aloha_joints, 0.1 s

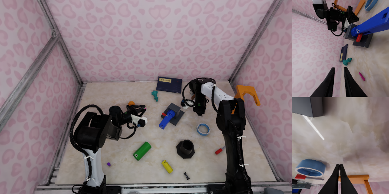R joints 10 139 118 -78 11 -55, 431 -260 30, -13 -20 -97, 91 -42 -3, 5. L joints -12 115 40 69 45 75, 413 95 124, 55 -83 -7, -31 -12 -94, 24. Camera -108 85 871, 63 -1 -78, -1 -100 0
[-0.211, 2.008, 0.700, 1.212, 0.786, 1.315, 0.26, 0.170, 2.423, 2.064, -1.365, 0.185, -0.962, 0.05]

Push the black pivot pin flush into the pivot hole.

[-0.217, 2.032, 0.719, 1.256, 0.757, 1.233, 0.26, 0.170, 2.160, 1.857, -1.210, 0.008, -0.953, 0.00]
